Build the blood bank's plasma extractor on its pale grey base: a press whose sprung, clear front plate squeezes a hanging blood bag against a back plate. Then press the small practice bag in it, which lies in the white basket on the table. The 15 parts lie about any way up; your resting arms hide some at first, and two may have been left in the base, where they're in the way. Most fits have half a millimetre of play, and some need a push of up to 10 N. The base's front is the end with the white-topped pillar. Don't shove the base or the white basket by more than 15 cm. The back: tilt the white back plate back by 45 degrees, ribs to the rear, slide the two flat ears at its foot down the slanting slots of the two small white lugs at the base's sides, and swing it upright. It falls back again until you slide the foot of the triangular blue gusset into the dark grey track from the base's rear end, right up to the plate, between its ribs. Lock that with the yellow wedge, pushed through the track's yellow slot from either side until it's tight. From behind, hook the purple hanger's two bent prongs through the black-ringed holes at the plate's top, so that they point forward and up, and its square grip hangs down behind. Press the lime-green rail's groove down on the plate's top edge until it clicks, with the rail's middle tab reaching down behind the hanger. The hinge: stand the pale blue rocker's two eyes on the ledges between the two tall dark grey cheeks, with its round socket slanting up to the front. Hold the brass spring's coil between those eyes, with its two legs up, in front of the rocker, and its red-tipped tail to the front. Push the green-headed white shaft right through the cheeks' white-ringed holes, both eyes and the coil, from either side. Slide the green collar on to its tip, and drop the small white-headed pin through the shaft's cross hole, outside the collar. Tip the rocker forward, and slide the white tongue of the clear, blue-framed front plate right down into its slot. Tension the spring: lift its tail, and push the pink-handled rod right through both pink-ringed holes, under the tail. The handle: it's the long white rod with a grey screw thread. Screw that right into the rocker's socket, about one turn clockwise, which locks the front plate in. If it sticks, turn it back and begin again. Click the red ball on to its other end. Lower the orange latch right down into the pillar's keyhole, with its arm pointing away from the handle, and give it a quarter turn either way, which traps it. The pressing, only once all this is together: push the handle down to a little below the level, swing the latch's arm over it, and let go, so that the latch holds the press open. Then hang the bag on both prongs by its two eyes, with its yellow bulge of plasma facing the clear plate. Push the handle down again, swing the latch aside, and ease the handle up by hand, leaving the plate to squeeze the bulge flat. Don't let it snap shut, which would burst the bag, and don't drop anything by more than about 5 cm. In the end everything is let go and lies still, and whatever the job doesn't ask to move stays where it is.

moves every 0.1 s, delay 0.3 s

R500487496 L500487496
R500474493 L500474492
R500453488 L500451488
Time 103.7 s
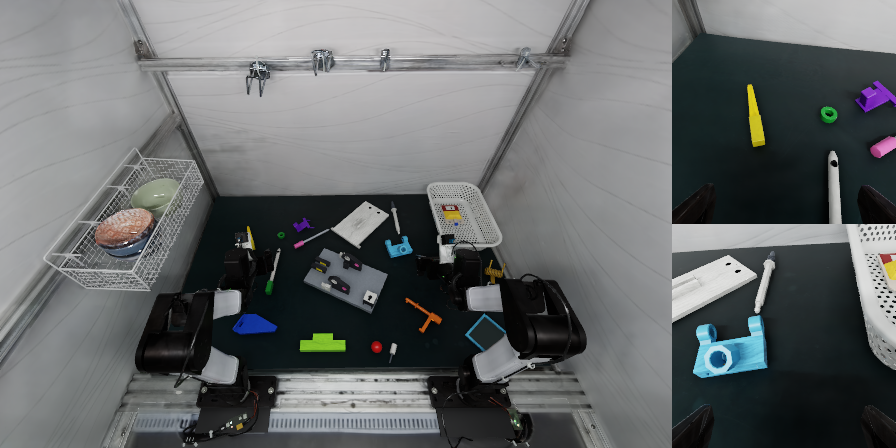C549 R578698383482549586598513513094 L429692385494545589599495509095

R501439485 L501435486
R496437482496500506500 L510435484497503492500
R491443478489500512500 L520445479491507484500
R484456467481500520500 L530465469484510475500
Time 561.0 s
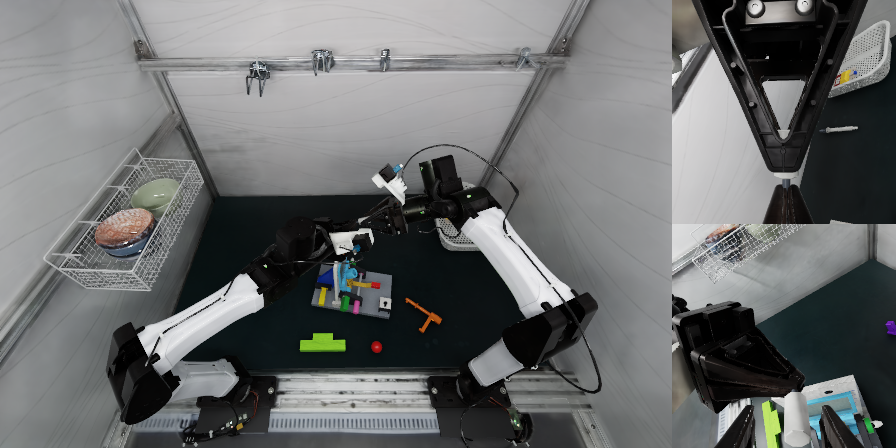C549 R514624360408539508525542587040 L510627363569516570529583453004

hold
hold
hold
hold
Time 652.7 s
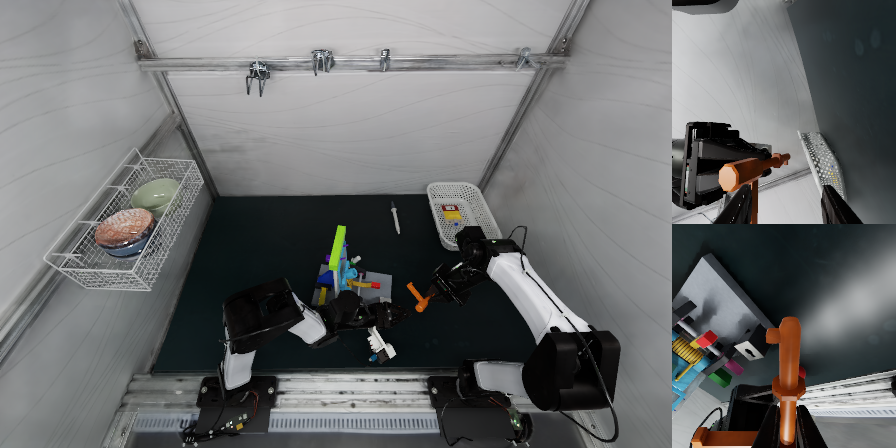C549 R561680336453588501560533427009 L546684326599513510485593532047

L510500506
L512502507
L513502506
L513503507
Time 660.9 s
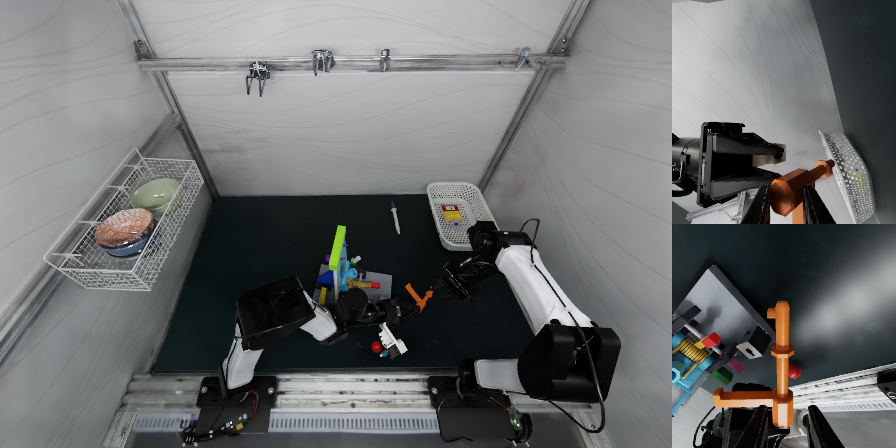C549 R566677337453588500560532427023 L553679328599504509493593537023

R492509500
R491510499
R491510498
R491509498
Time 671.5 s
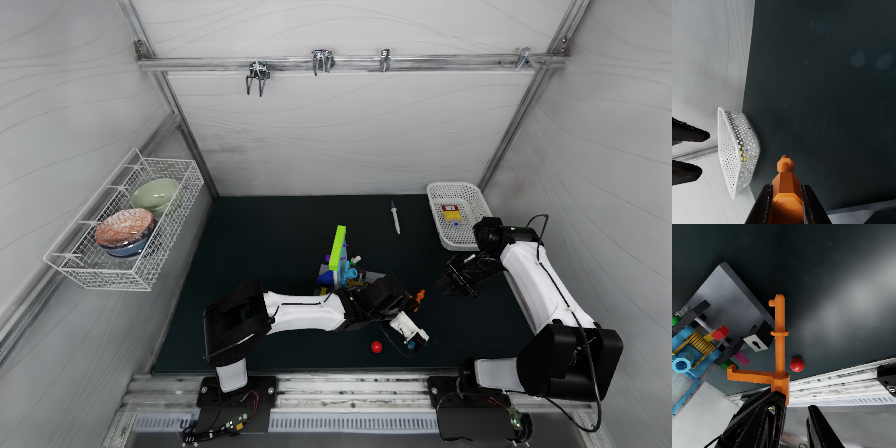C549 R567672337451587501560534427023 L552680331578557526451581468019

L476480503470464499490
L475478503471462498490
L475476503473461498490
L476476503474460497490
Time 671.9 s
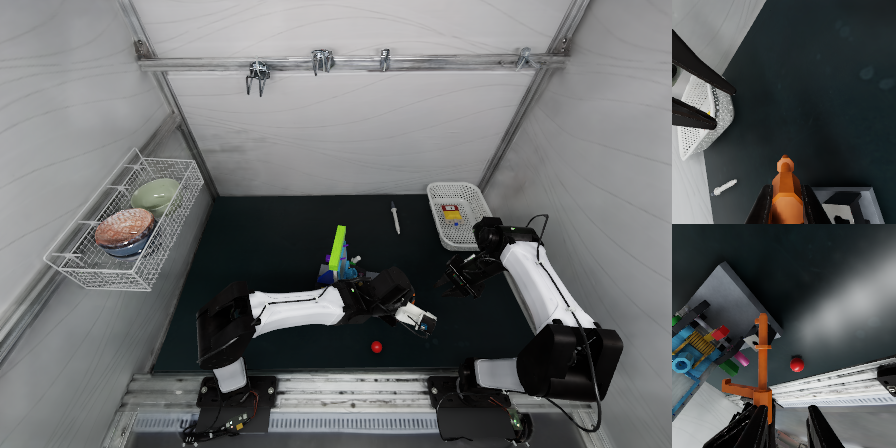C549 R567672337451587501560534427023 L548675332569566531467566433019

L476479503476459497490
L475484504477458498490
L475488505478458499490
L477493506479457500490
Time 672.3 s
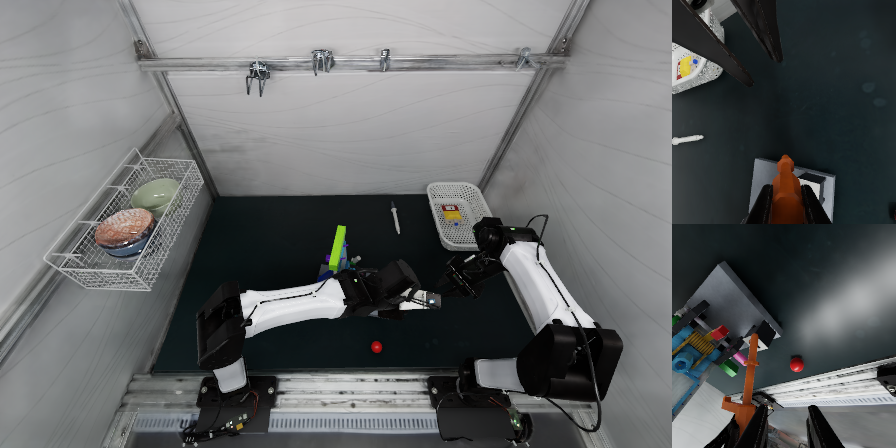C549 R567672337451587501560534427023 L544670333559573534497545411019

L477496506480456500490
L477497506482456500490
L477497506484455500490
L478497507487454499490
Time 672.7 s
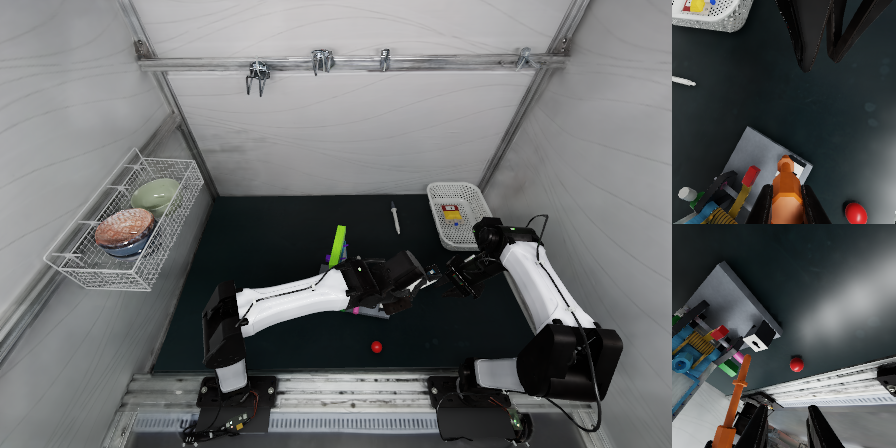C549 R567672337451587501560534427023 L541664335550578538529526408019

L479499507489454499490
L479503508491454499490
L481505509493455499490
L483510510495459500490
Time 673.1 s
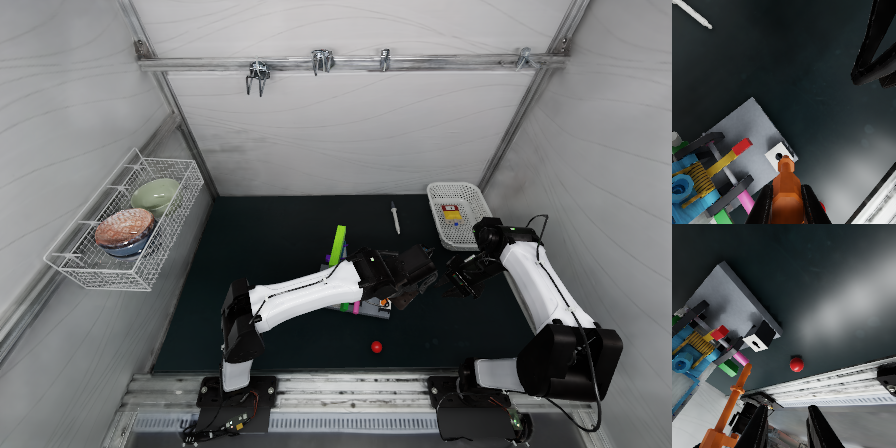C549 R567672337451587501560534427023 L539662337535584541569507428019

L484512509497464501490
L484514507499473502490
L485513506501481503490
L486506505502488503490
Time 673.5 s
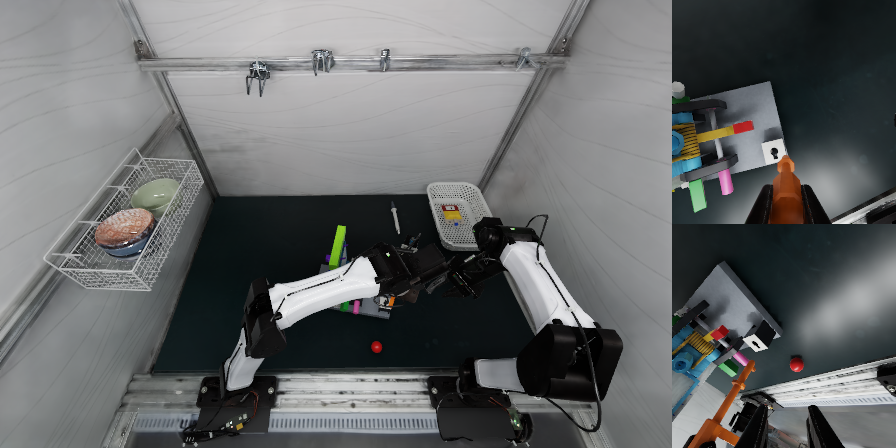C549 R567672337451587501560534427023 L539664340521587544592498461019

L487504504503492504490
L488504503503495505490
L488504503503497506490
L489503503503498506490
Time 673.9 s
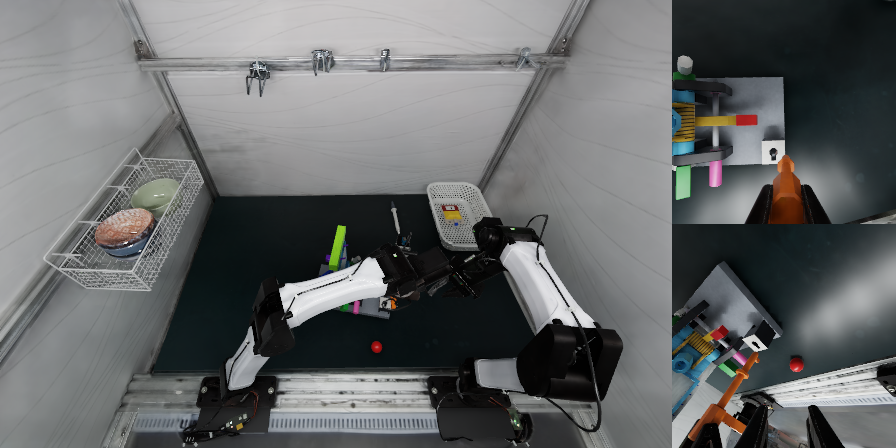C549 R568672337451587501560534427023 L538667341515588545597495478019

L489502502503498506490
L490502502502499506490
L492503500501499505490
L495502500501500503490
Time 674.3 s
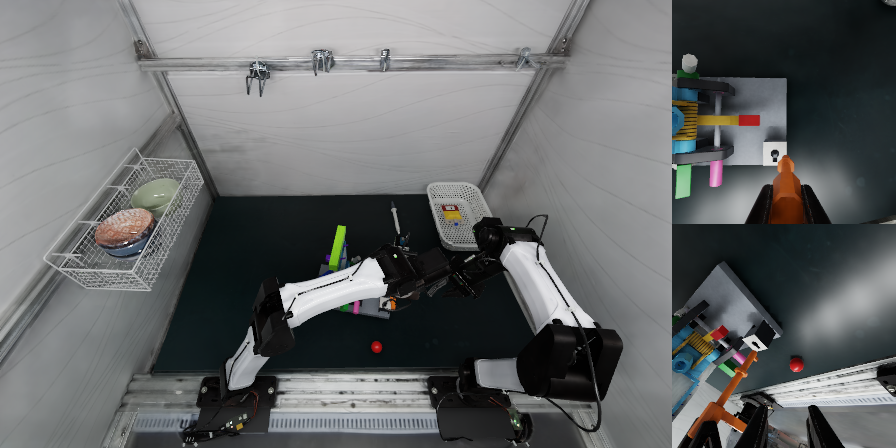C549 R568672337451587501560534427023 L537668341514588546598495480019

L497501500
hold
L500498500
L501497500
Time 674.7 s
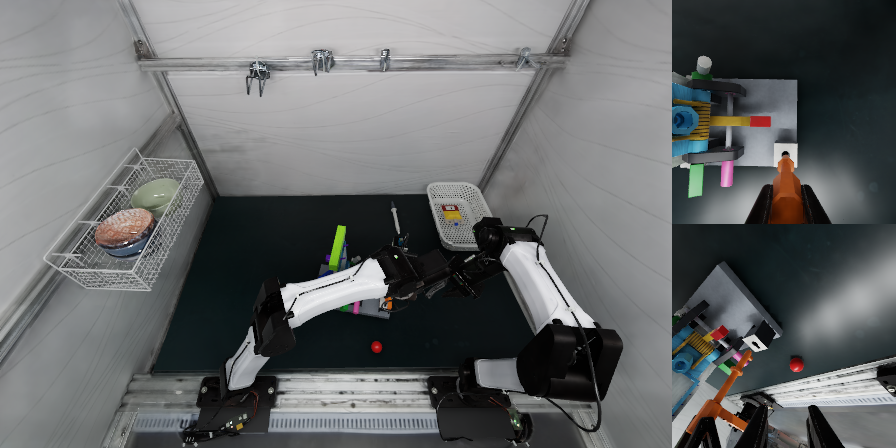C549 R568672337451587501560534427023 L535668342509587548598500481019

L501497500
L501497500
L501497500
L501496500
L501496500
L501496500
L501496500
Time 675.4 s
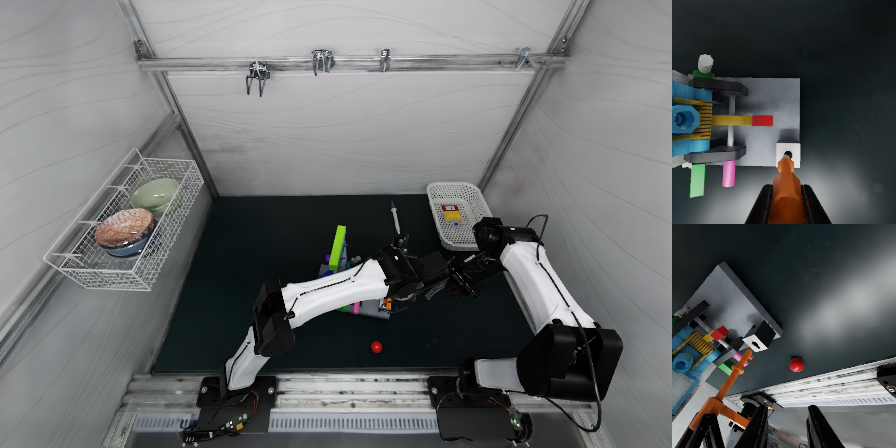C549 R568672337451587501560534427023 L535669342508587548598501481019

L501497499
L501497499
L500497500
L500497500
L500497499
L501499499
L502501500
L502504500
L501506500
L500506499
L500503499
hold
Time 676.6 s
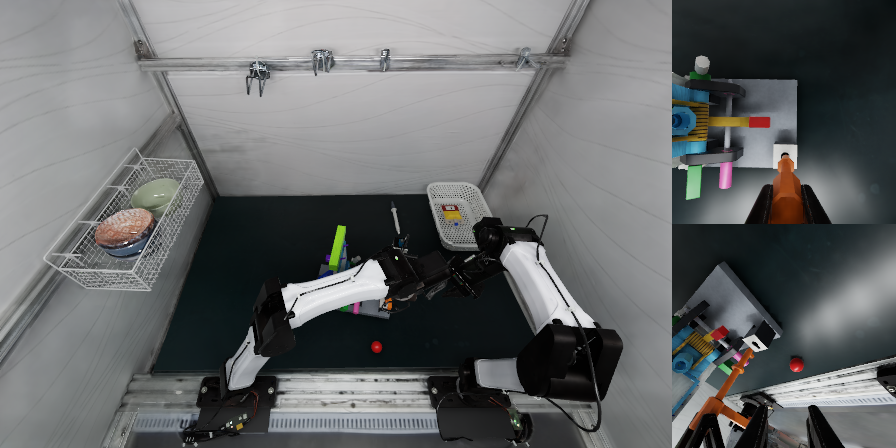C549 R568672337451587501560534427023 L536669342509587548598500481019

hold
hold
hold
L499502499499501500490
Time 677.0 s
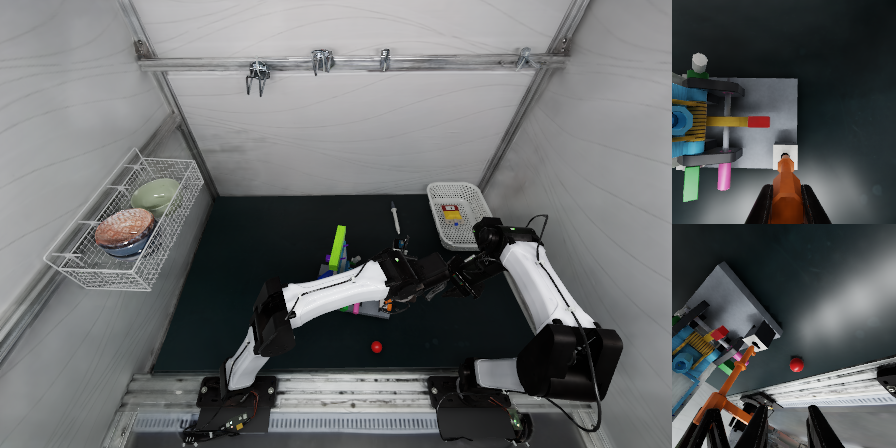C549 R568672337451587501560534427023 L536671342509587548598500481019

L499504500
L499505500
L500505500
L501506500
L501506500
L501507500
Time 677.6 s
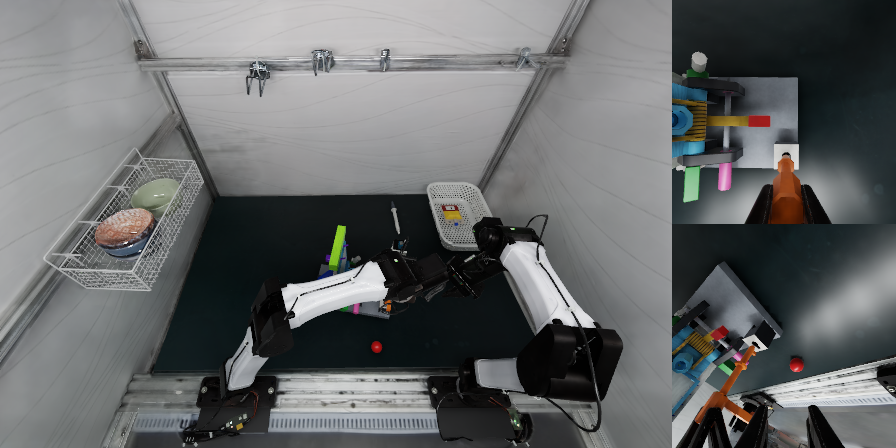C549 R568672337451587501560534427023 L535671341509587548598500480019

L501507500
L501506501
L501507500
L500507500
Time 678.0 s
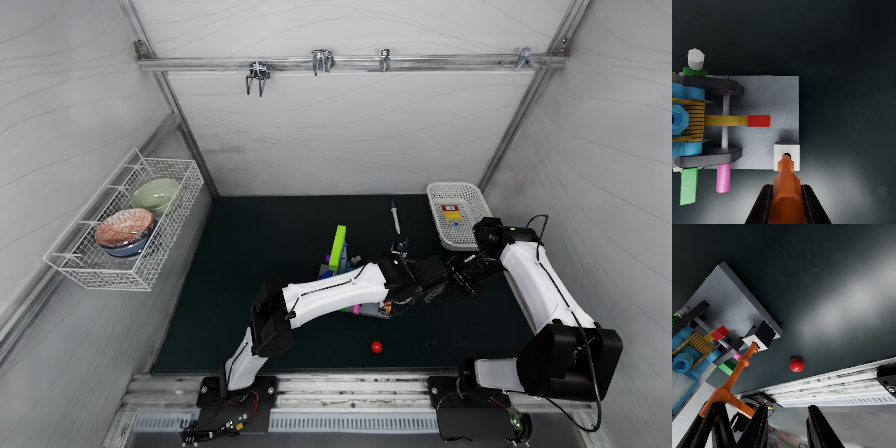C549 R568672337451587501560534427023 L535673341509587548598501480019

L500507500
L500507500
L500507500
L500505500
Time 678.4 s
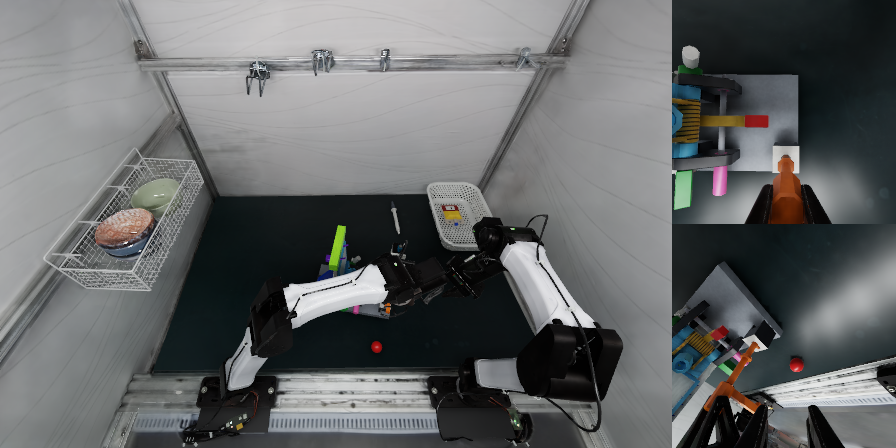C549 R568672337451587501560534427023 L535675341509587548598500480019

L500503500
hold
hold
L500504500
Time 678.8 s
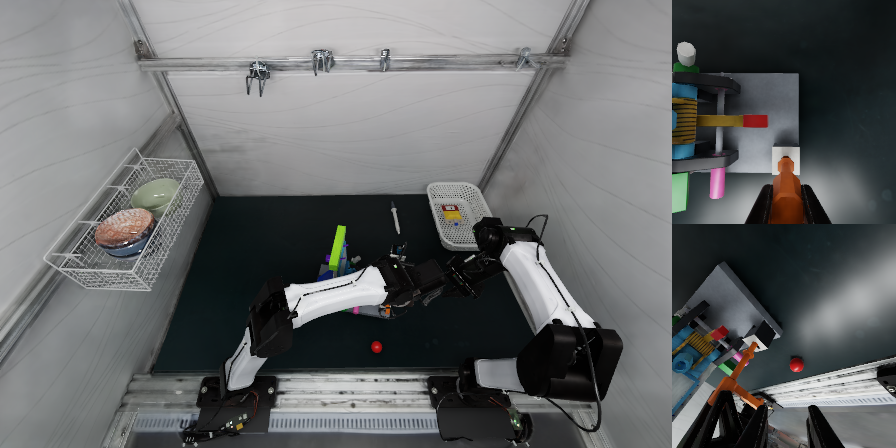C549 R568672337451587501560534427023 L535677341510587548598500480019

L500507500
L501508500
L501509499
L501509499
L501509499
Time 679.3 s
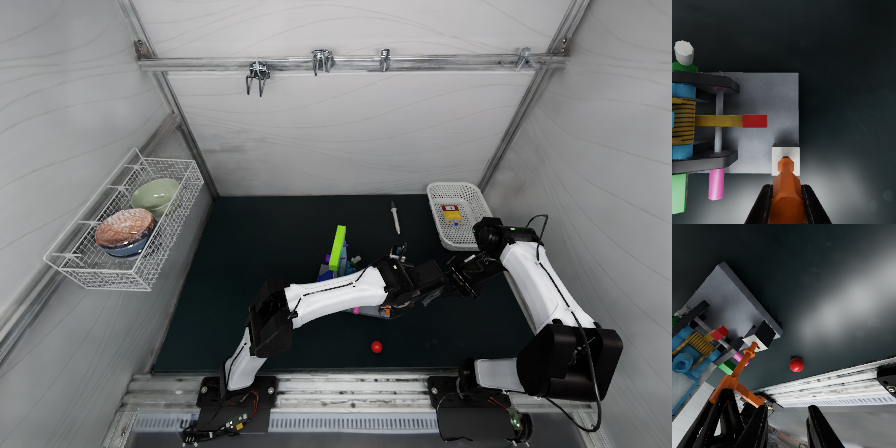C549 R568672337451587501560534427023 L535677341510587548598500480020

L501509500
L501509499
L501508499
L501506499
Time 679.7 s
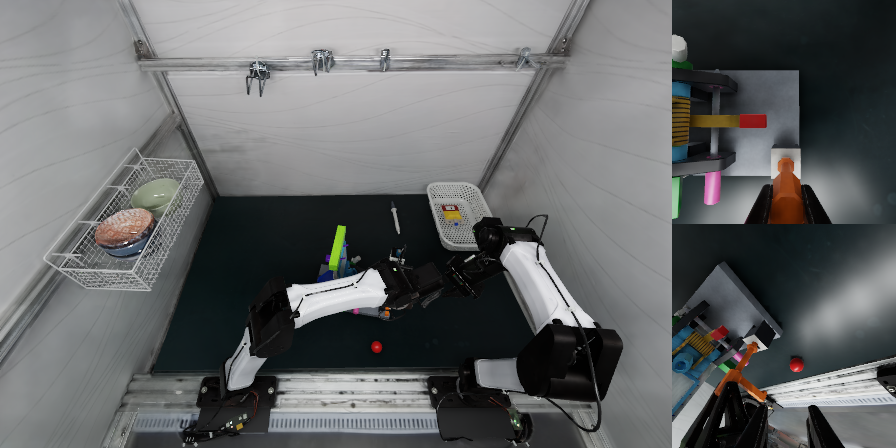C549 R568672337451587501560534427023 L535680341510587548598500480020

L500503500
L500503500
L501503500
L501503499
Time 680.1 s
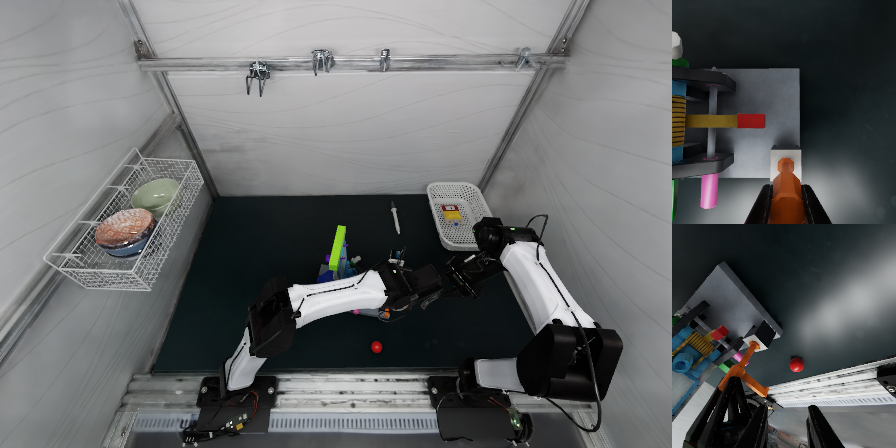C549 R568672337451587501560534427023 L535682341510587548598500480020

L501503499
L501503499
L501503499
L501503499
L501503499
L501503499
L501503499
L501503499
L500502500
L500502500
L500502500
L501502499
L500502499
L500502500
L500502500
L500502500
L501502499
L500502500
hold
hold
L500500500
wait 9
L500501499500508500490
L501500499500515500490
L501501499500522500490
L501500499500525500490
L502501498500527500490
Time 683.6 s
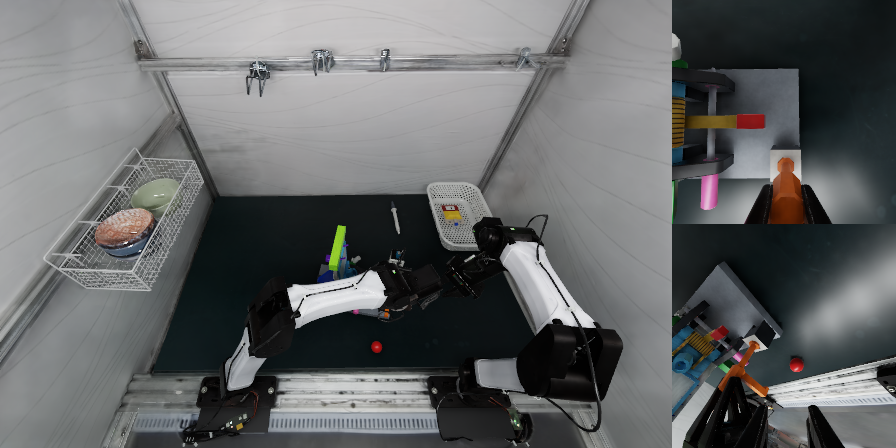C549 R568672337451587501560534427023 L535682341510587548598500479020

L502501498500528501490
L502501498501529501490
L502501498501529501490
L502501497501529501490
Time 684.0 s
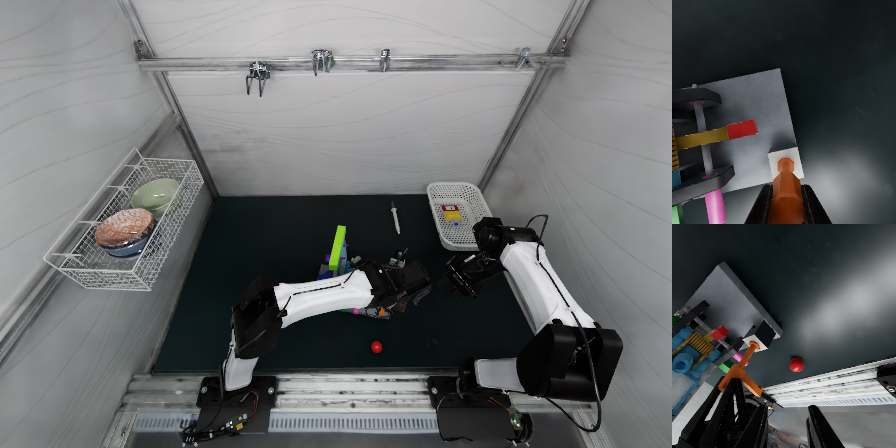C549 R568672337451587501560534427023 L535682341521587545591499459020

L502501497501529501490
L502501497501529501490
L502501497501529500490
L502501497501529500490
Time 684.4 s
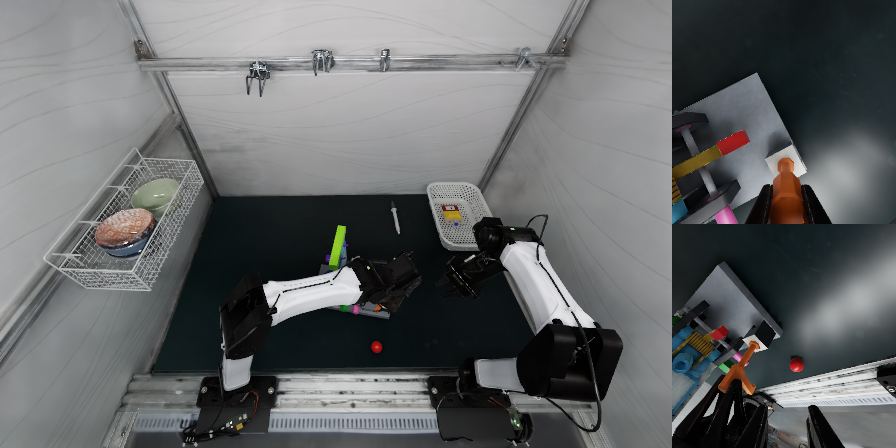C549 R568672337451587501560534427023 L536682341533587537575499434020

L502501496501529500490
L502501496501529500490
L502501496501529500490
L502501496501530500490
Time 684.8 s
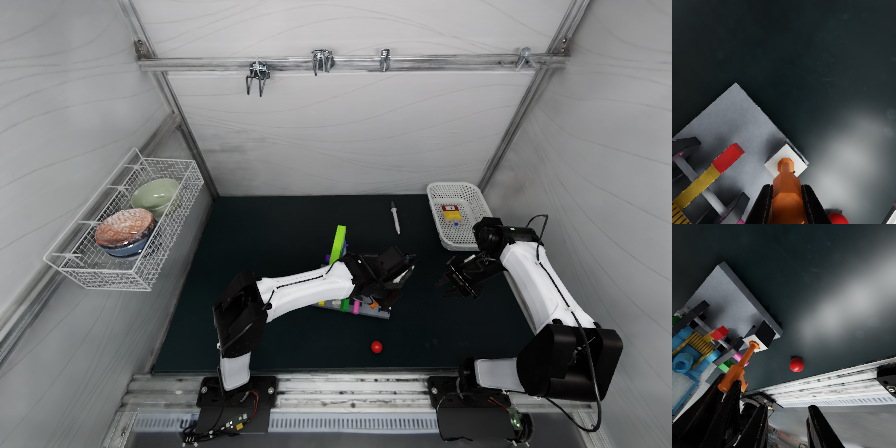C549 R568672337451587501560534427023 L536682341542587526555499417020

L502501496501530500490
L502501496501530500490
L502501495501529500490
L502501495501529500490
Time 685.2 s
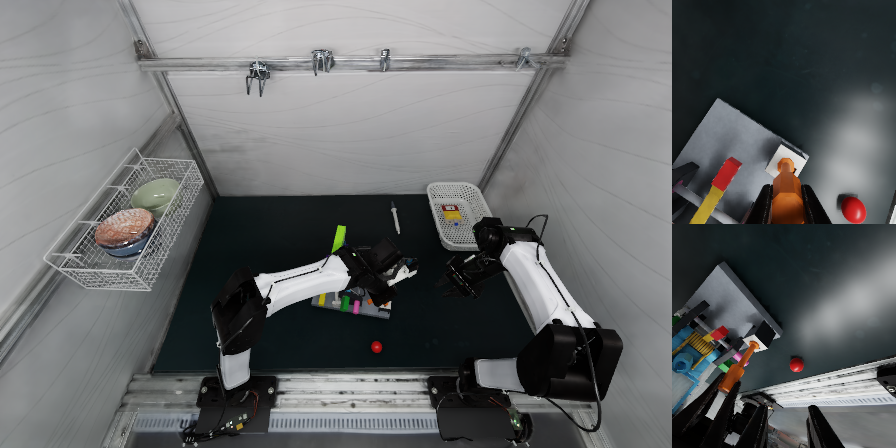C549 R568672337451587501560534427023 L536682341548587514531499405020

L502501495501529500490
L502501496501530500490
L502501495501530500490
L501501495500522500490
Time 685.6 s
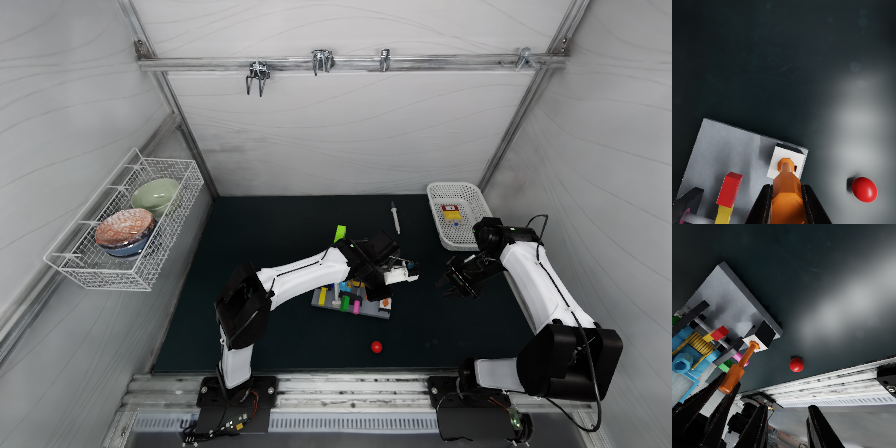C549 R568672337451587501560534427023 L536682341550587502505499400020

L501501495500514500490
L501501496500508500490
L501501497500505500490
L501501498499503500490
